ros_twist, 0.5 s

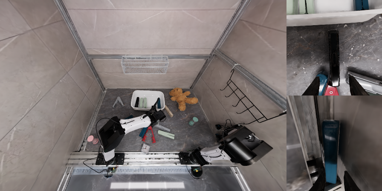R 107 -596 22, -3 -42 -91, -2 -91 42, 31. L 276 -13 87, 48 -5 -87, -12 -99 -1, 46. Camera -47 65 801, 64 0 -76, -1 -100 0

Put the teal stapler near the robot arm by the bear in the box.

right_twist: {linear: {x: 0.000, y: -0.001, z: -0.001}, angular: {x: -0.01, y: 0.00, z: 0.00}}
right_gripper: {position: 0.031}
left_twist: {linear: {x: 0.000, y: 0.000, z: 0.000}, angular: {x: 0.00, y: 0.00, z: 0.00}}
left_gripper: {position: 0.047}
